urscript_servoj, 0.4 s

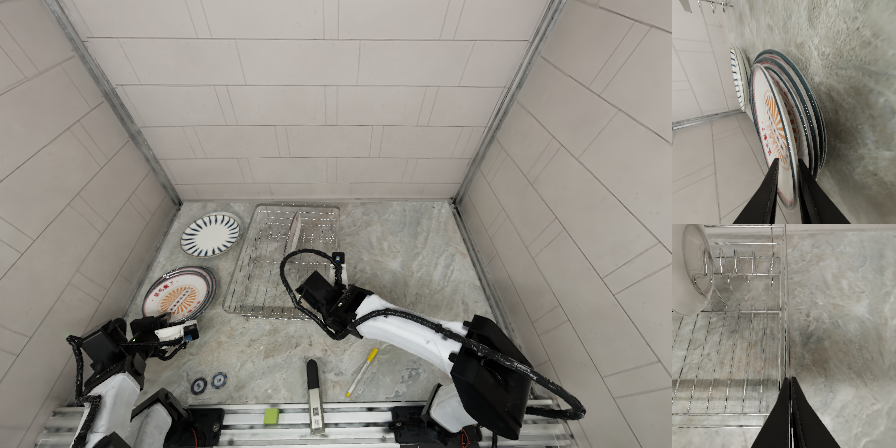R joints 53 90 59 -32 34 47, 293 -76 115, 67 -4 -74, -4 -100 1, 2. L joints 42 49 11 -5 30 113, 236 395 64, 81 4 -59, -59 -5 -81, 17. Camera -52 -61 806, 65 -1 -76, -1 -100 1
servoj([0.9192, 1.5724, 1.0370, -0.5593, 0.5944, 0.8116]) # right
rq_move(249) # right
servoj([0.7315, 0.8466, 0.1949, -0.0904, 0.5190, 1.9733]) # left
rq_move(206) # left

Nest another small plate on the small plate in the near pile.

rq_move(255) # right
servoj([0.6800, 0.8811, 0.3310, -0.3128, 0.4040, 1.9731]) # left
rq_move(205) # left
